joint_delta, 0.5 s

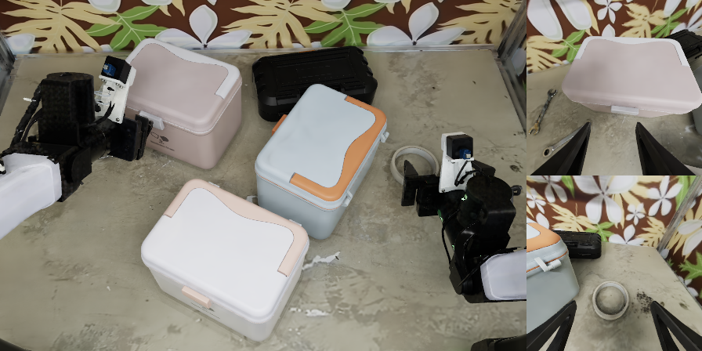R joints 0 84 11 57 2 -5, 354 -295 104, 96 0 -29, 3 -99 10, 96. L joints -8 87 51 -1 7 8, 424 221 152, 76 -23 -61, -33 -94 -5, 60. Camera -98 16 789, 54 -2 -84, -3 -100 0

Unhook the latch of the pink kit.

L494594707203527557499
